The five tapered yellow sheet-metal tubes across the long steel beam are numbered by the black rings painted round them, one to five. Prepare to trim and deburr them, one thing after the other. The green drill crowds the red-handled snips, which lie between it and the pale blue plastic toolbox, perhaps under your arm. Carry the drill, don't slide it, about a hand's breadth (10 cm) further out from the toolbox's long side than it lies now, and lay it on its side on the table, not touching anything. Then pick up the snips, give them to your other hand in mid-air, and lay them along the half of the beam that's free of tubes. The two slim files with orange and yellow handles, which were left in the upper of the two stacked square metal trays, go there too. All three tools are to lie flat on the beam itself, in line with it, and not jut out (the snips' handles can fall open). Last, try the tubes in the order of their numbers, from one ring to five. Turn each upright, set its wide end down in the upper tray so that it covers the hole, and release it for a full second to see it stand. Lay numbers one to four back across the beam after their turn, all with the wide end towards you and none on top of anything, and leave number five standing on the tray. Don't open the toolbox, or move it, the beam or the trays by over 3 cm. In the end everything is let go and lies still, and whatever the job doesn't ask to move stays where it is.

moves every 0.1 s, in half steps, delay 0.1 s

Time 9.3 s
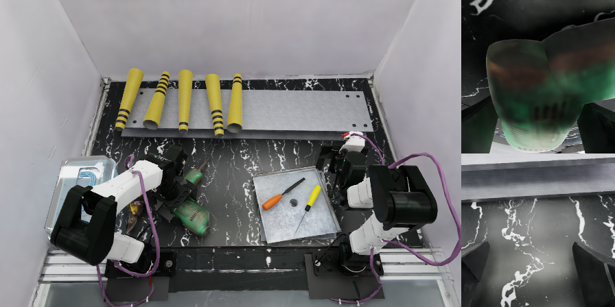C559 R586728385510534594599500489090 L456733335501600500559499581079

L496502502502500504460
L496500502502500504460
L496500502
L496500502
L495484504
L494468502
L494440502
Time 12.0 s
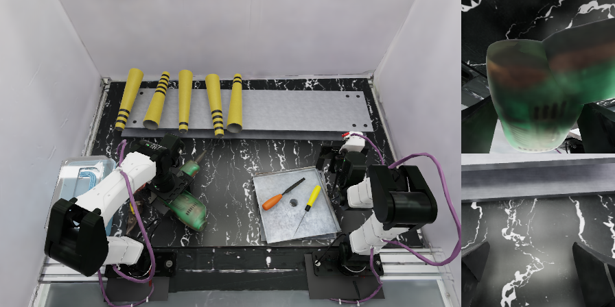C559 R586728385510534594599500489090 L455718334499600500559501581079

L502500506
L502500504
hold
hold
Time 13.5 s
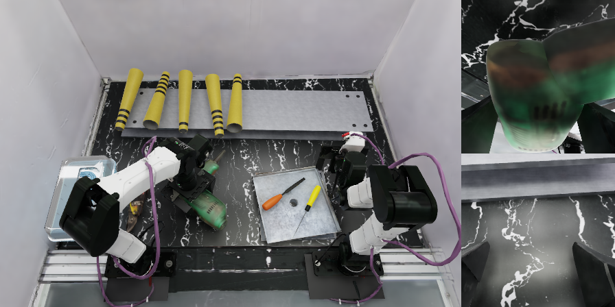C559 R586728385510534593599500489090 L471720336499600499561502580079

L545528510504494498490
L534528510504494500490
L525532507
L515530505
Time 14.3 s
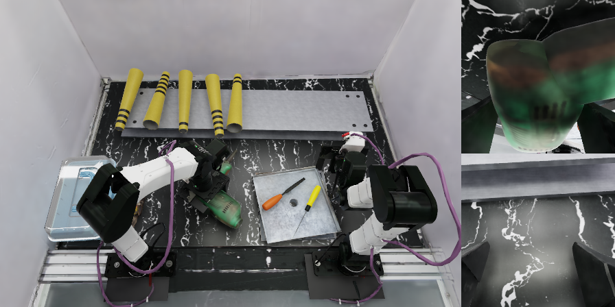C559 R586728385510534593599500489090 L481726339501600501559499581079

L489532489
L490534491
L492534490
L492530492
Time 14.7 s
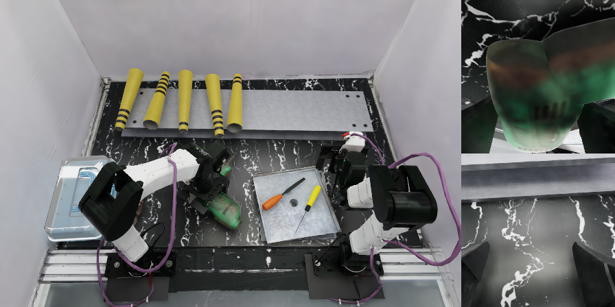C559 R586728385510534593599500489090 L481729338500600501559499581079

L492522490
L490516491
L490514491
L489514489
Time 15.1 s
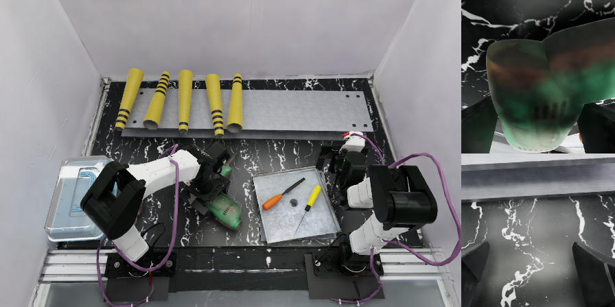C559 R586728385510534593599500489090 L481730339500600501559499581079

L488514488500500504514
L489512489500500504513
L492506492501500502512
L486508493
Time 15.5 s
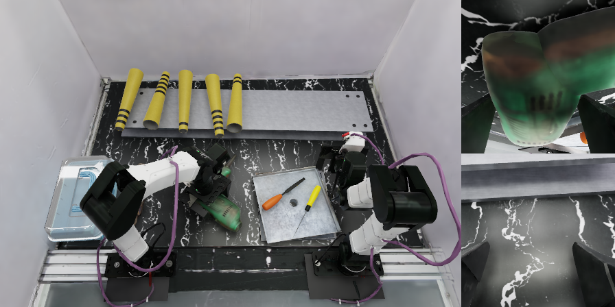C559 R586728385510534593599500489090 L482730338503600502559497581090

L481514491497498508500
L481514491495500509500
L484514492495500509500
L484512493497500508500
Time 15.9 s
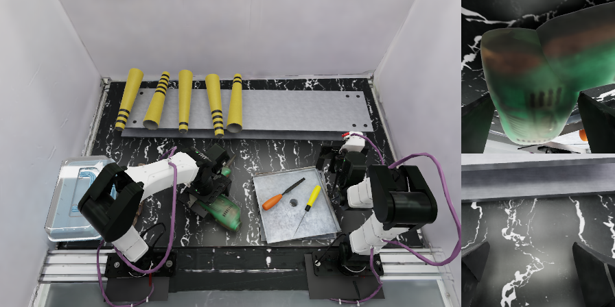C559 R586728385510534593599500489090 L482731338503600502558496581090

L484510493497500508500
L487510495497500508500
L492506497498500505500
L495504498
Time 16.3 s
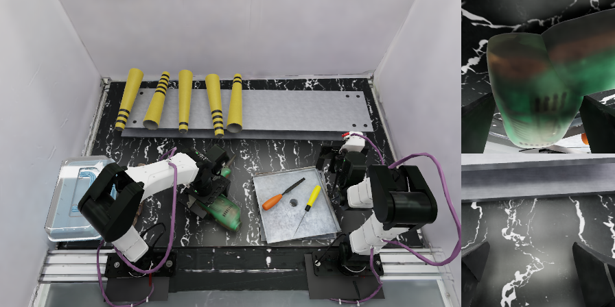C559 R586728385510534593599500489090 L481731338502600502558497581090

L497504497
L497502497
hold
hold
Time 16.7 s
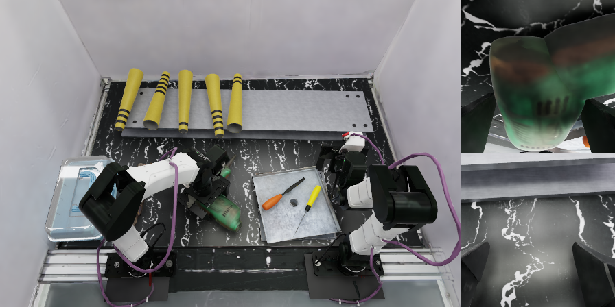C559 R586728385510534593599500489090 L480732338500600502559499581090

hold
hold
L500478500
L500458500
L501416502
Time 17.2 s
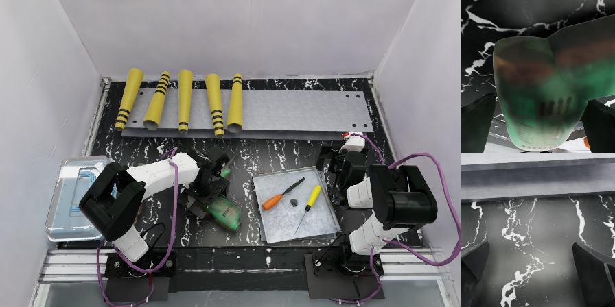C559 R586728385510534593599500489090 L480732337500600501558500581090

L503378503
L482366509503508497500
L460372512500518496500
L427422511496532500500
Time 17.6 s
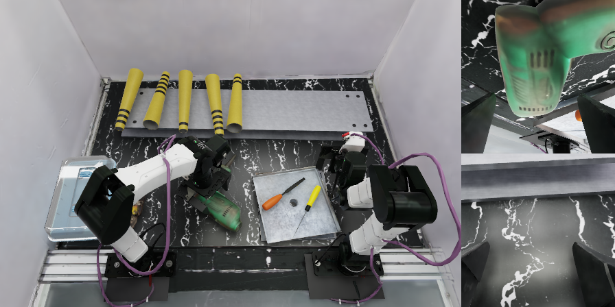C559 R586728385510534593599500489090 L480718339500600502559498580090

L409462516494540500500
L418486512495544498500
L424492514496550495495
L424496516497554493495
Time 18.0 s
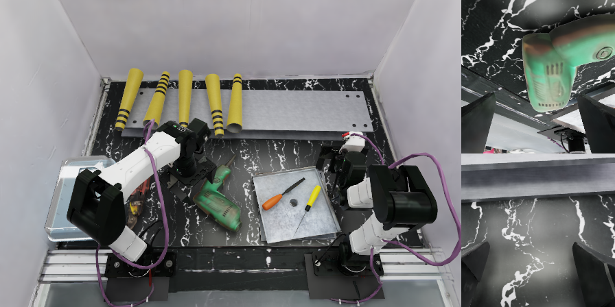C559 R586728385510534593599500489090 L468713343498600498568502573090

L430498514497550493500
L426504515497550493500
L425506518497552493500
L433508517495550493500
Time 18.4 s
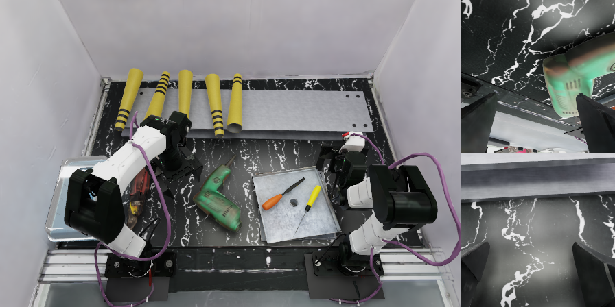C559 R586728385510534593599500489090 L456713346499600497581503559087

L429512521495550493494
L427512523495554493494
L433506528500550494495
L429504533501550493500
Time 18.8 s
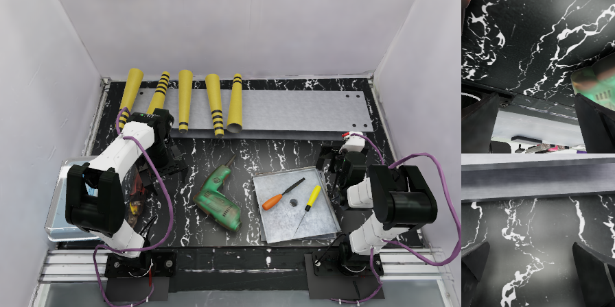C559 R586728385510534593599500489090 L442716349499600491592505540082

L426500541503552492500
L430498544506548493500
L431498542505546496494
L439498536505542496494
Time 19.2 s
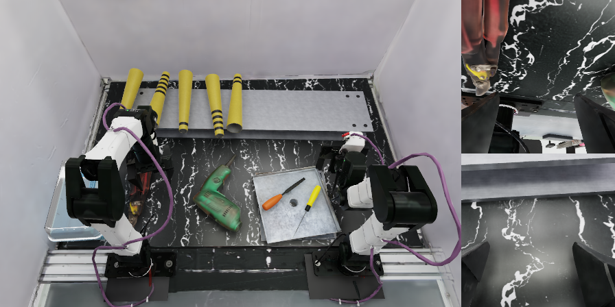C559 R586728385510534593599500489090 L433717352500599489597503524082

L447496535505538496495
L453496532505532496500
L461496527506528498500
L469494524506524498500
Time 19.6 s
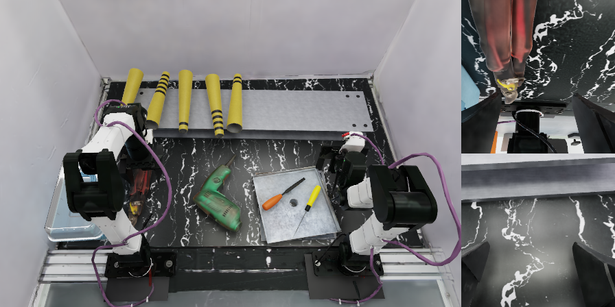C559 R586728385510534593599500489090 L425718355499599487600502509077

L473494524506520498500
L476492525506516498500
L476494525506514498500
L477492523506512498500
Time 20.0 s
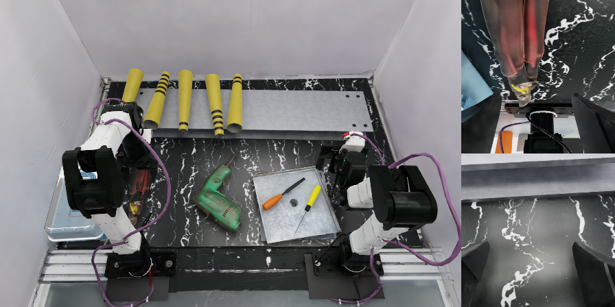C559 R586728385510534593599500489090 L422719356499599487600501501077

L478492520506512498500
L483492518506510498500
L490492517506506498500
L493492516506504498500
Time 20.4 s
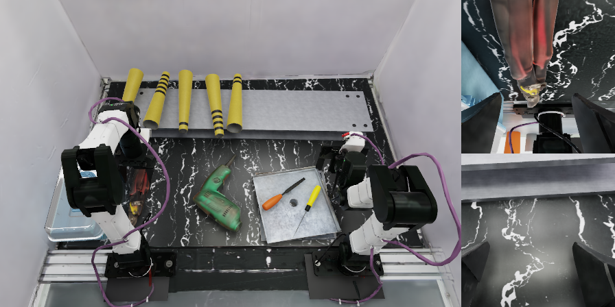C559 R586728385510534593599500489090 L419719357498599487600501496077

L496490517506502498500
L495490515507502497500
L495490515508502499500
L497492514506502498500
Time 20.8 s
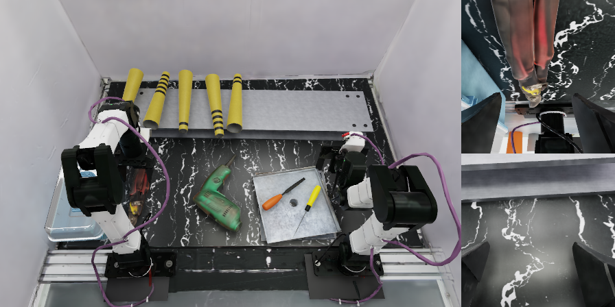C559 R586728385510534593599500489090 L419719357498599487600501495077

L500494511
L501496508
hold
hold
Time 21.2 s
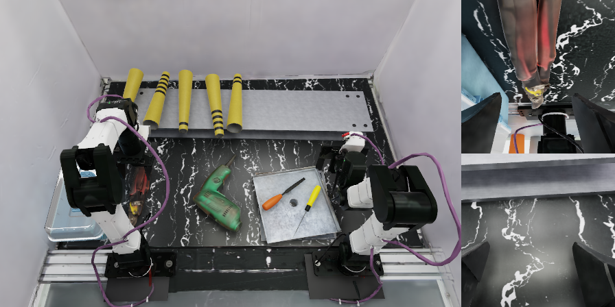C559 R586728385510534593599500489090 L418718359498599489600501494077

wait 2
L500532496500498500500
L499560492501496502500
L497568488
L497576493
L494578502505496502500
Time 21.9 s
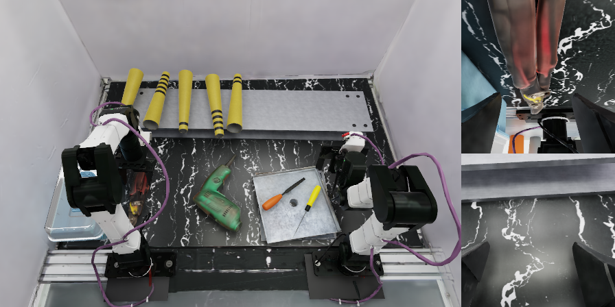C559 R586728385510534593599500489090 L418724356499599487600501495077

L495572504505496502500
L496562502
L496540506
L499524507
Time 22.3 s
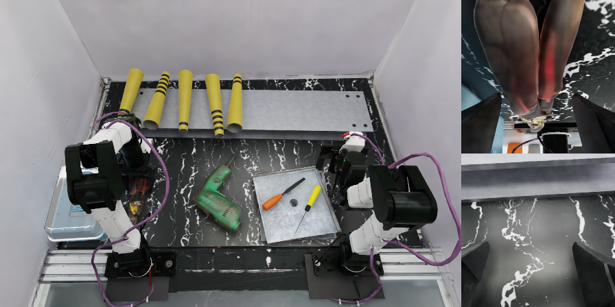C559 R586728385510534593599500489090 L418733356499599487600501496077

L499516503
L499514498
L498514496
L500512494
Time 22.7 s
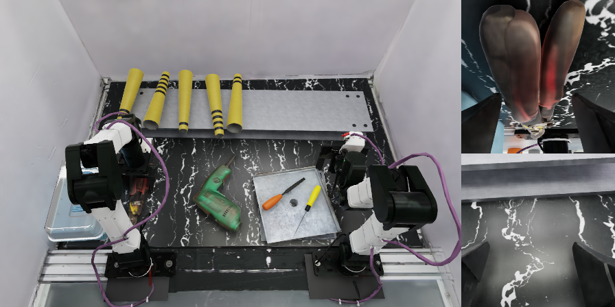C559 R586728385510534593599500489090 L418734357498599490600501496077

L500510494
L498506496
hold
hold
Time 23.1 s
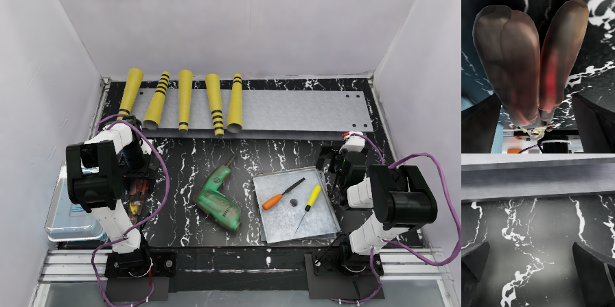C559 R586728385510534593599500489090 L418735356499599489600501496077

L500500500500498500460
L500500500500500500460
L501500497500500500460
L502500499499500498460
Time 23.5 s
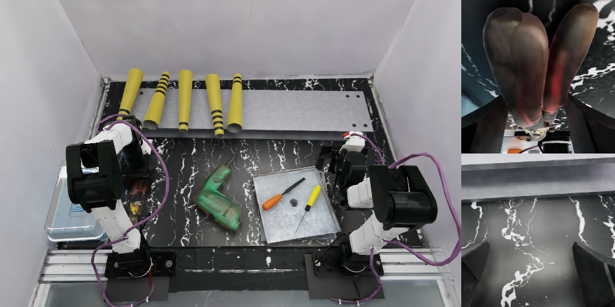C559 R586728385510534593599500489090 L417735356498599489600502496060

L502500499499500498460
L502500499499500498460
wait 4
L503480501
L503460503
R498486501 L504432509
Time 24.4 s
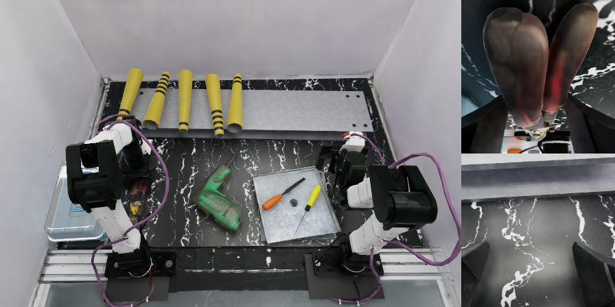C559 R586728385510534593599500489090 L417735356498599489600502496061

R498474501500502504500 L505404513503498497490
R496460502 L504382516
R498460505 L504402505
R493428509502504510500 L515392500507492486490
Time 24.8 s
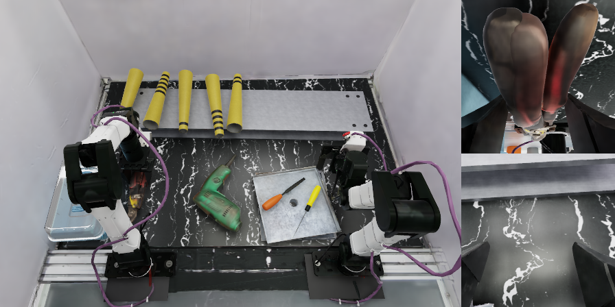C559 R586725384510534593599500489090 L418727360500600491600500497061

R491402510500504515500 L524382501513486475490
R482370509499508524500 L534372510521480463490
R475354508500510530500 L538366519528476458490
R464402497489514541500 L546374518531476455490
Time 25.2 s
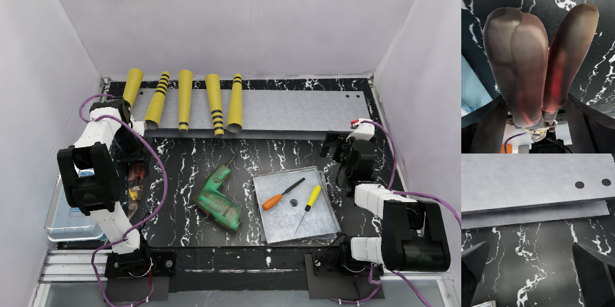C559 R585707387510528595599506488090 L419717363511599496599489504061

R459452489479516550500 L554380515530476451490
R455488486477520555500 L561382518529476449490
R456492488481524558500 L567380526531474448490
R458480493489526557500 L579380534533472449490
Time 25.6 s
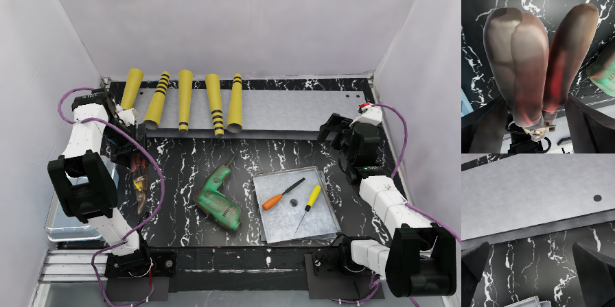C559 R578696388507534594595526483090 L424706366530595509594469514061

R461468499495528556500 L587382538534470451490
R475468502498524542500 L576398531531476461490
R479468502501524539500 L583408537529476466490
R482468503502522536500 L593418542528476469490
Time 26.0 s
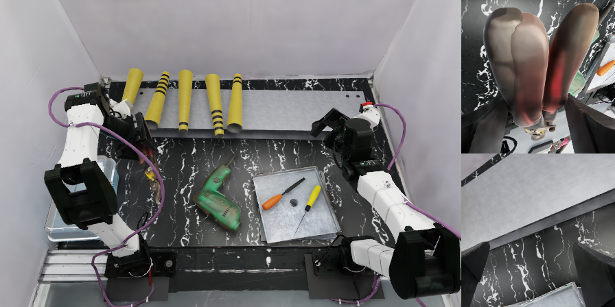C559 R571695387506540591585546474090 L431696370543588522584453525061

R478466505502522536500 L608426546526476468490
R474462506503520538495 L617434547524474469490
R474462506503520538495 L616436550523474471490
R474466506502520536500 L615438552524472475490
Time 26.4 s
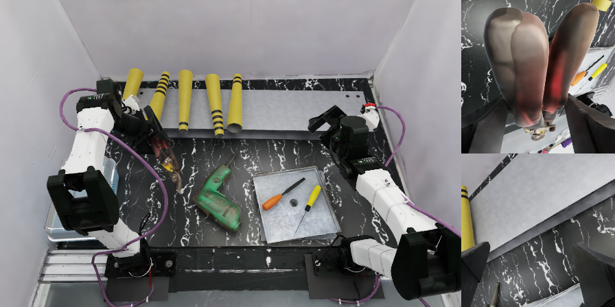C559 R566692387506542591574559468088 L443694374546583530577445533061

R483474505501518528500 L589438548524478479490
R483472507501518528500 L585440549525476481490
R483472507501520530500 L583440554524474484490
R480472508500520532500 L594440559526470485490
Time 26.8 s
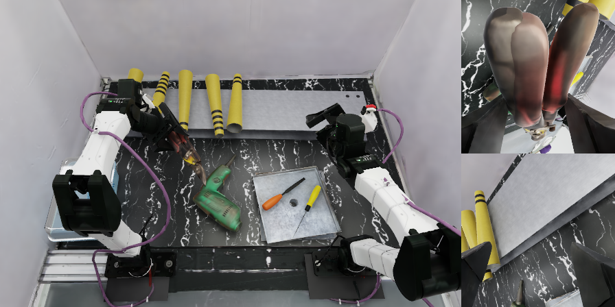C559 R562690387505543590562569464086 L456693378548581535569441541061

R483476507500518526500 L583438550526478485490
R484478509500518526500 L584438552526476485490
R484478509501518528500 L582438557525474483490
R480476508500518530500 L596438564525470483490
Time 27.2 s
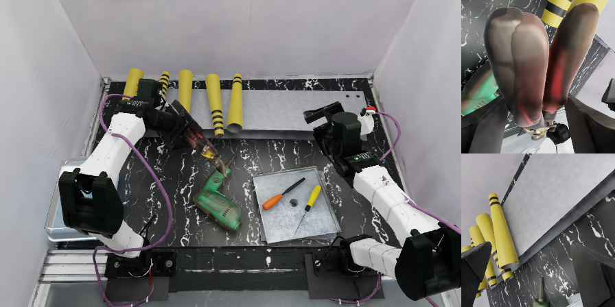C559 R558687387504544590551577461086 L467693381545580540564440548061

R484478509500516526500 L586440557525478483490
R484476509500518526500 L589442563525476481490
R482476508501518528500 L587436570527474480490
R477474507500520530500 L599426576530470479490
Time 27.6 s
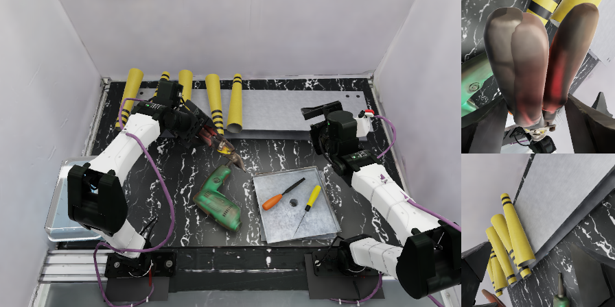C559 R555686388502544590538582458086 L477695384542580543558440555061

R484476509500518526500 L592416570532478478490
R487476510500518526500 L597406572536476477490
R487478510499518529500 L597398579535472475490
R490482506500516522500 L580398573536476477490
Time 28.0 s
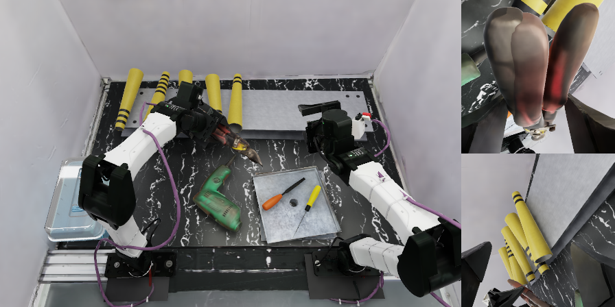C559 R551683388501545589525586456086 L487698388537581546552441562061

R485480506499516524500 L592398570535478475490
R492482506501514517500 L573400561535482475490
R488478507500516522500 L586398566535478475490
R484476509499518524500 L602396568534476473490
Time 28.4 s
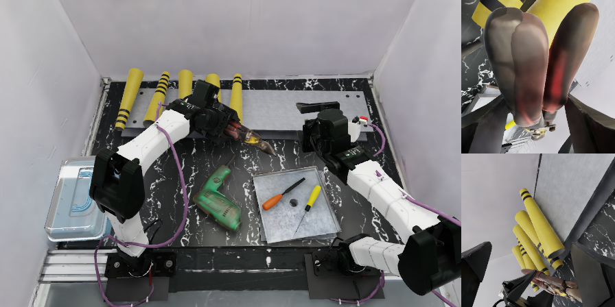C559 R548682388500546589513588455086 L495699392533580550546440566061

R489480509499516520500 L591394562535480475490
R487480510500516522500 L597392562534478473490
R495484509500514515500 L574394554532482474490
R494484507500514515500 L582390563534478473490
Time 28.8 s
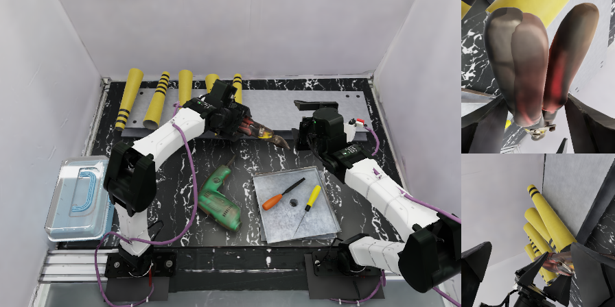C559 R544680388498546589501589454086 L507699397530579554539438568061

R494482507500514515500 L587392559532478472490
R494482507501512513500 L592394555532476472490
R496484506500512511500 L587396548530480473490
R499486507501510508500 L572398537527482476490
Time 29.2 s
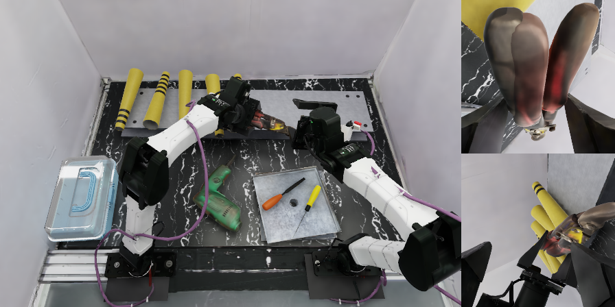C559 R542679389498546589494589454086 L515698401528577558533436569061

R502488506500510504500 L559394538527484476490
R503490507501508502500 L550394538528484478490
R505490507500508500500 L547392535528486478490
R504492505502506499500 L547394530528488478490
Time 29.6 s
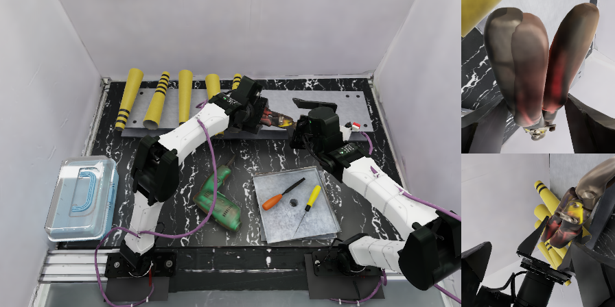C559 R542679389498546589490588454086 L520699404525576559528435571061

R504490505502506499500 L547396526528490478490
R504490505 L547396526528490478490
R503494503 L547394526529490477490
L544394527529492477490
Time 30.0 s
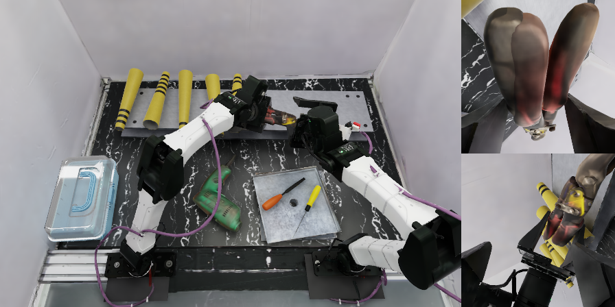C559 R542678389499545589489589455086 L523699405524576560525435572061

L538392523529492477490
R500504500 L533392523528494478490
L533390521528494480490
L533390521530496479490
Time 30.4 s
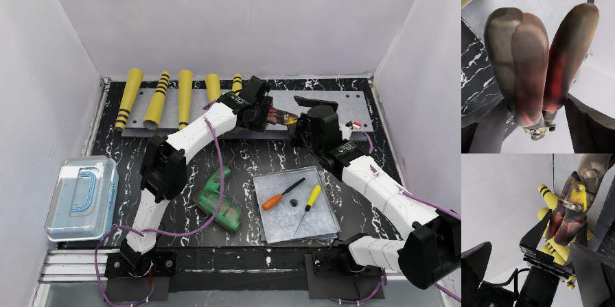C559 R542677390501545589489589455086 L524699406523576561524435573061

L533392521530496479490
L531400517528498478490
L525408518524498479490
L517422519521498483490
